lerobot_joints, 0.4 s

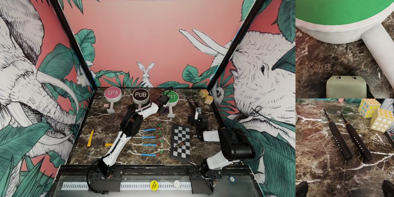R joints 2 90 22 40 13 -4, 376 -336 70, 85 -22 -47, -16 -97 18, 97. L joints -40 144 118 -32 -4 -6, 467 -83 24, 44 -29 -85, -55 -83 0, 41. Camera -118 60 892, 64 -1 -77, 0 -100 1
{"right_j1.pos": 1.6, "right_j2.pos": 90.1, "right_j3.pos": 21.6, "right_j4.pos": 39.7, "right_j5.pos": 13.3, "right_j6.pos": -3.9, "right_grip.pos": 100, "left_j1.pos": -39.7, "left_j2.pos": 144.1, "left_j3.pos": 118.0, "left_j4.pos": -32.1, "left_j5.pos": -4.3, "left_j6.pos": -6.1, "left_grip.pos": 42}

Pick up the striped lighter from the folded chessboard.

{"right_j1.pos": 1.6, "right_j2.pos": 90.1, "right_j3.pos": 21.6, "right_j4.pos": 39.7, "right_j5.pos": 13.3, "right_j6.pos": -3.9, "right_grip.pos": 100, "left_j1.pos": -39.7, "left_j2.pos": 144.4, "left_j3.pos": 119.2, "left_j4.pos": -33.5, "left_j5.pos": -4.3, "left_j6.pos": -6.1, "left_grip.pos": 53}
